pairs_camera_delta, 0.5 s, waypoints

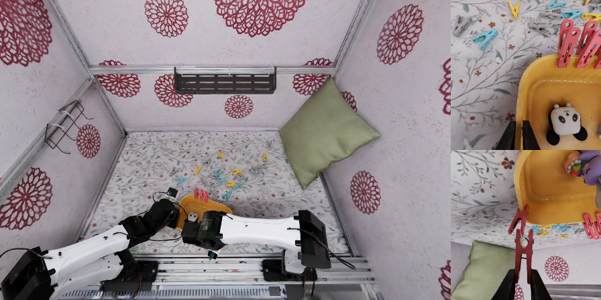R 14 255 721, 23 4 97, -90 -37 23, 15. L -213 259 846, 23 -4 97, 94 26 -22, 7. Camera 883, 0 -64 -77

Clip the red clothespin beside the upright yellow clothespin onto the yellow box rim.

R: position x=-1 y=+13 z=+16 rotation rx=-0.9 ry=+0.7 rz=-4.5 grip=-5 | L: position x=+0 y=+0 z=+0 rotation rx=+0.0 ry=+0.0 rz=+0.1 grip=-5
